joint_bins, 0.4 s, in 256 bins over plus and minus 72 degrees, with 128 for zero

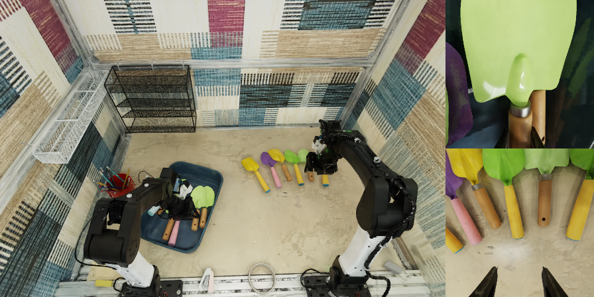R joints -2 103 88 -63 -6 6, 384 -300 121, 18 10 -98, -13 -98 -12, 48. L joints -8 93 50 -45 34 -6, 245 175 37, -6 -55 -83, -2 -83 56, 22. Camera -116 64 876, 64 -1 -77, -3 -100 -1

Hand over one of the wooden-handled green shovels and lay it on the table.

131 122 120 134 100 131 153 128 123 146 106 131 127 0
